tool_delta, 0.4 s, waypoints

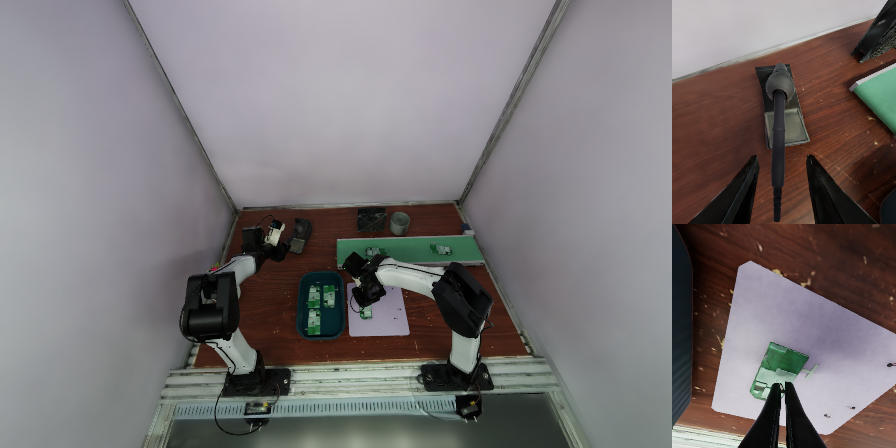R 84 864 348, -1 100 2, 91 1 41, 3. L -242 798 558, 33 64 70, 91 0 -43, 47. Camera 898, -3 77 64, 100 3 0

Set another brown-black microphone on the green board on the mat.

R499499507499499502497 L500500500500500500501
